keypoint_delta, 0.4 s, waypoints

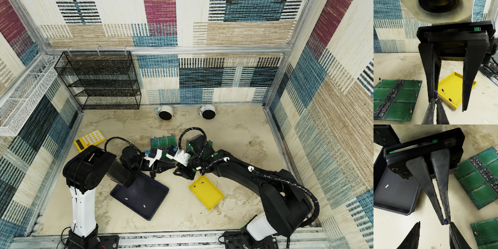R -44 769 385, -68 71 16, 31 9 95, 37. L -67 772 403, 100 0 -6, -6 -1 -100, 3. Camera 884, 0 77 63, 100 1 0

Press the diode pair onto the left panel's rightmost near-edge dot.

R497483508493492520490483512 L500500500500500505500500496
